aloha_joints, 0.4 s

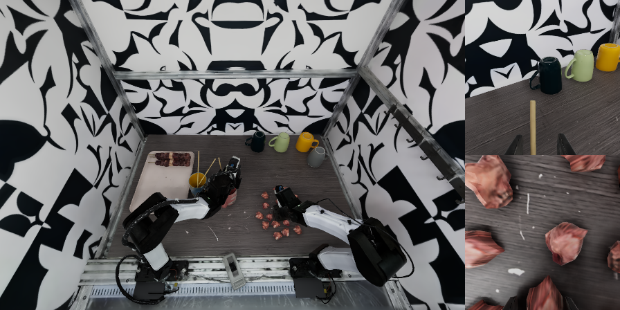R joints 29 75 29 -22 7 15, 235 -198 16, 40 8 -91, 21 -98 1, 39. L joints -45 98 45 44 -23 3, 381 6 183, 91 -40 -15, -41 -91 -10, 31. Camera -128 41 909, 62 -2 -78, -2 -100 1
[-0.788, 1.707, 0.794, 0.771, -0.397, 0.045, 0.33, 0.506, 1.305, 0.505, -0.379, 0.126, 0.270, 0.41]

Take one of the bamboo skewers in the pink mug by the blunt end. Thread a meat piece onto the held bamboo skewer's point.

[-0.779, 1.711, 0.794, 0.752, -0.394, 0.036, 0.32, 0.506, 1.305, 0.505, -0.378, 0.127, 0.270, 0.40]
